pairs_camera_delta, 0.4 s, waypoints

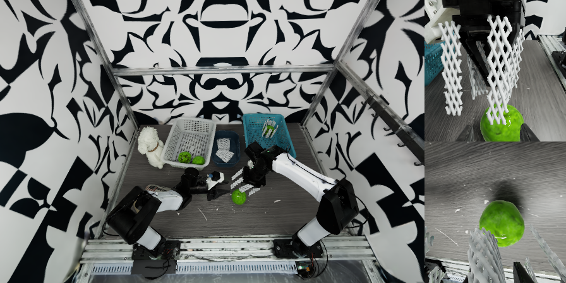R 156 202 833, -30 64 70, 94 34 10, 32. L 65 209 822, 97 4 24, 13 76 -64, 38. Camera 907, 0 -63 -78

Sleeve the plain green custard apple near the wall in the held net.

R: position x=+0 y=+0 z=+0 grip=+1 | L: position x=+17 y=-5 z=+1 rotation rx=+0.6 ry=+0.2 rz=-1.4
